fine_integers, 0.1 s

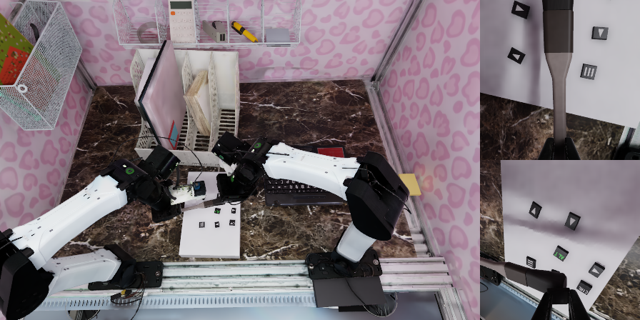R 175 16 114, -9 42 -90, 18 -88 -43, 15. L 152 151 109, 3 -24 -97, -98 -20 2, 10. Camera -137 -27 875, 50 0 -87, -4 -100 -2
17464,1588,11390,-26846,-2705,702,1469,15155,15114,10934,22963,-18655,2639,967

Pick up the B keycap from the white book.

17461,1592,11129,-26927,-2695,775,1028,15196,15025,10963,22967,-18660,2739,0
